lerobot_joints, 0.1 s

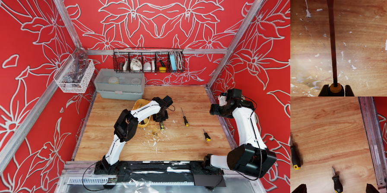R joints -16 77 75 -63 -2 -3, 292 -394 215, 41 -11 -91, -24 -97 1, 70. L joints -47 123 105 -63 3 -52, 304 -32 87, 6 -14 -99, 7 -99 14, 20. Camera -124 78 890, 64 1 -77, 0 -100 -1
{"right_j1.pos": -15.9, "right_j2.pos": 76.6, "right_j3.pos": 74.6, "right_j4.pos": -63.4, "right_j5.pos": -1.9, "right_j6.pos": -3.0, "right_grip.pos": 75, "left_j1.pos": -46.8, "left_j2.pos": 123.4, "left_j3.pos": 105.0, "left_j4.pos": -62.6, "left_j5.pos": 2.8, "left_j6.pos": -52.0, "left_grip.pos": 21}

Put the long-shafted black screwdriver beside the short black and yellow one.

{"right_j1.pos": -15.9, "right_j2.pos": 76.6, "right_j3.pos": 74.6, "right_j4.pos": -63.4, "right_j5.pos": -1.9, "right_j6.pos": -3.0, "right_grip.pos": 75, "left_j1.pos": -51.5, "left_j2.pos": 122.0, "left_j3.pos": 105.8, "left_j4.pos": -59.8, "left_j5.pos": 3.7, "left_j6.pos": -57.9, "left_grip.pos": 0}
